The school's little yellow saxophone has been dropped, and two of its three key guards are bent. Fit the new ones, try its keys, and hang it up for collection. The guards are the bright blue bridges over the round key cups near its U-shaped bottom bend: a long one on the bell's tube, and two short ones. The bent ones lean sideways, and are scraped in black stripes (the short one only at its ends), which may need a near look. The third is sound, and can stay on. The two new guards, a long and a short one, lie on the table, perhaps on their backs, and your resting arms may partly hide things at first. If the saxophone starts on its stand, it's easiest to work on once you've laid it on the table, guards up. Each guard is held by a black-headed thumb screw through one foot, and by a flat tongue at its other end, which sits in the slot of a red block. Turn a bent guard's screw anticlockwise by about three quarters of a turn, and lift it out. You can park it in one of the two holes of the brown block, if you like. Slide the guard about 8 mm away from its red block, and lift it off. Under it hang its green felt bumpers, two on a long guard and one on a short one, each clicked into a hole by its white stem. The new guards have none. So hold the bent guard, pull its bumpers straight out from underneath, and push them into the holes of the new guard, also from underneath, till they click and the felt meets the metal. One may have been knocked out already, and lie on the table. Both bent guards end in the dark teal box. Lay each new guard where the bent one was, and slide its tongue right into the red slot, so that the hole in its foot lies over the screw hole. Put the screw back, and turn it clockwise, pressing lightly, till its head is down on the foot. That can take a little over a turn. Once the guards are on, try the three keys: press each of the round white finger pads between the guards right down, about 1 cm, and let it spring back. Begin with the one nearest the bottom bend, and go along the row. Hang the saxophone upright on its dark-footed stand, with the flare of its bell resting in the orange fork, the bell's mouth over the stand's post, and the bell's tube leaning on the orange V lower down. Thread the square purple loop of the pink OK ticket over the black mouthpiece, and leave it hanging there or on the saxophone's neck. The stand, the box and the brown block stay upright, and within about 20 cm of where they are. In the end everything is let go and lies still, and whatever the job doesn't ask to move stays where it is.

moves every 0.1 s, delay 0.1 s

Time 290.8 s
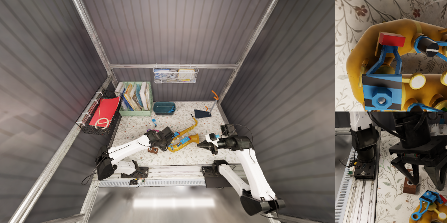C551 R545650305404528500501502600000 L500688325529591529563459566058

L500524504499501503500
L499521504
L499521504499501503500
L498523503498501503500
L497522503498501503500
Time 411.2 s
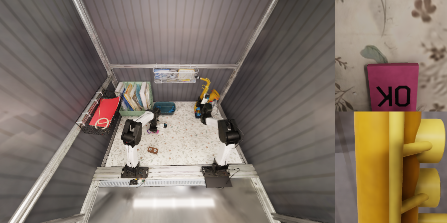C551 R578661426503490599599513498032 L469714369500600501490501401059

R499515501
R499511500
R498506500
R498506501
R498506501
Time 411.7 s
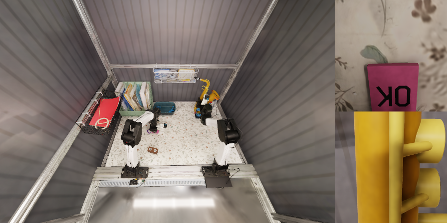C551 R579663426503490599599513499032 L469714369500600501490501401059

R498505501
R498505501
R498505501
R498505501
R498505501
R499505501
R499505501
R499505500
R499504500
R500504500
R500504500
R500504500
R499504500
R500504500
R500503500499500499520 L491495489500498500500
R500501500499500499519 L482489479500496500500
R499501500499500500518 L478486475500495500500
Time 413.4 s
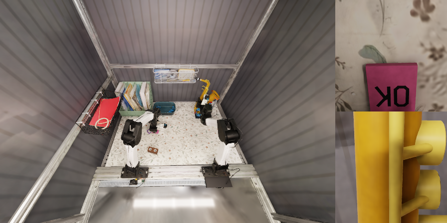C551 R578664426502490599599513500041 L468714368500600499490499400059

R502501500 L477478474503494499500
R504501500499503500500 L477477472504494499500
R505501500499504500500 L479482471502495499500
R504503489499503500500 L479486469502495500500
R503504477499503500500 L479488467502494500500
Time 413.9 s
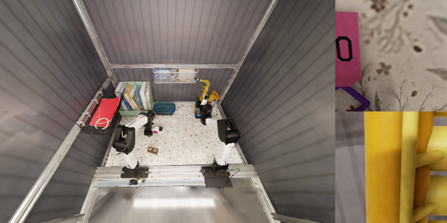C551 R578664426500490599599512502050 L459709357500600499497499400059

R501505471498503500500 L481491467501495500500
R498502467499502500500 L481491467502494500500
R496499467500501499500 L481493465502494500500
R497499470 L482496465501494500500
R485502482496498496500 L489496478501496500500
